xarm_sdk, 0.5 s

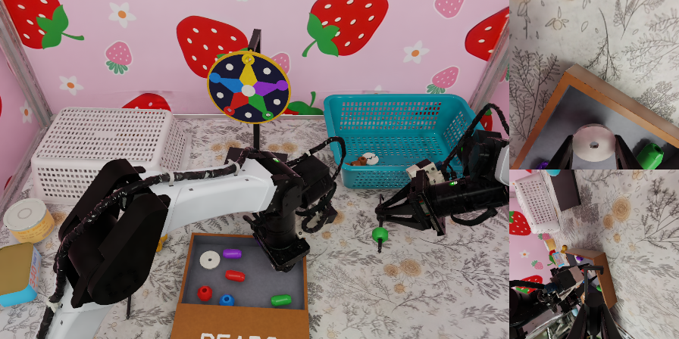R 326 -233 131, 19 78 -59, -30 -53 -79, 14. L 284 -47 42, 6 -9 -99, -87 -50 -1, 39. Camera -119 0 714, 69 1 -73, 1 -100 0
right.set_servo_cartesian([326.4, -232.6, 131.4, -126.8, 7.6, -19.1])
right.set_gripper_position(128)
left.set_servo_cartesian([283.9, -47.2, 42.4, -179.6, -6.3, -60.4])
left.set_gripper_position(347)

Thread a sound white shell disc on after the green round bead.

right.set_servo_cartesian([326.3, -232.6, 131.4, -126.7, 7.6, -19.1])
right.set_gripper_position(0)
left.set_servo_cartesian([293.0, -23.0, 116.5, -163.2, -17.1, -75.8])
left.set_gripper_position(295)
